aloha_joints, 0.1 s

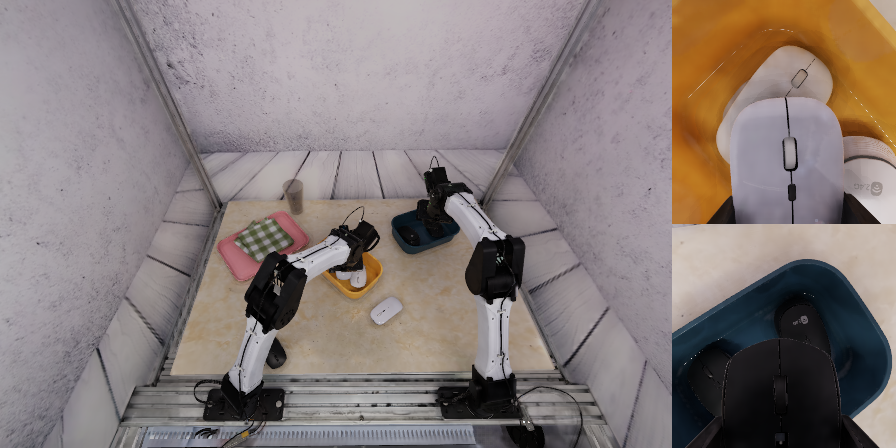R joints 8 130 121 -55 13 15, 547 -278 140, 45 -19 -87, -22 -97 9, 62. L joints -40 124 98 -49 -19 -43, 398 39 66, 39 8 -92, 8 -99 -5, 55. Camera -124 63 885, 65 0 -76, -1 -100 -1
[-0.695, 2.170, 1.702, -0.854, -0.324, -0.743, 0.64, 0.139, 2.269, 2.105, -0.960, 0.227, 0.265, 0.72]

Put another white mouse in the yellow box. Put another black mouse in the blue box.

[-0.701, 2.198, 1.669, -0.792, -0.355, -0.741, 0.76, 0.122, 2.377, 2.205, -0.980, 0.270, 0.293, 0.65]
